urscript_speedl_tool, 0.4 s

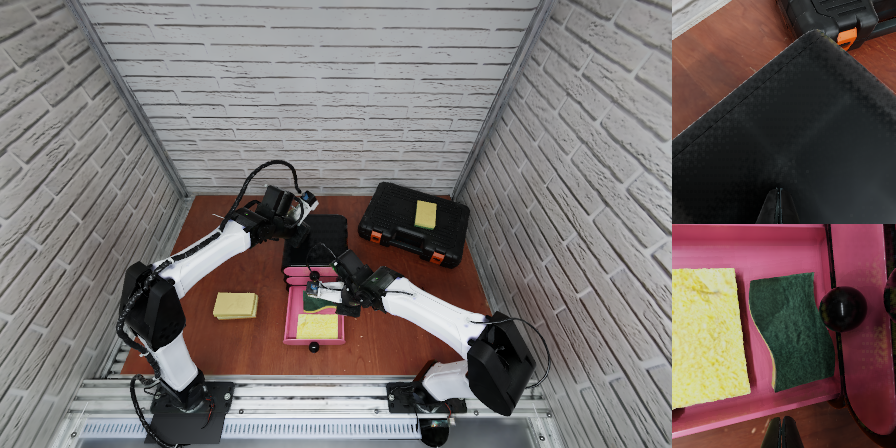R 15 763 342, -36 89 27, 11 -25 96, 0. L -81 681 525, 47 74 49, 73 -1 -68, 0. Camera 882, 1 78 63, 100 -1 0

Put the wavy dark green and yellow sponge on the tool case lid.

speedl(in_tool([0.034, 0.002, 0.126, -0.41, -0.36, -0.07]), a=5) # right
rq_move(255) # right
speedl(in_tool([0.000, 0.000, 0.000, 0.00, 0.00, 0.00]), a=5) # left
rq_move(255) # left
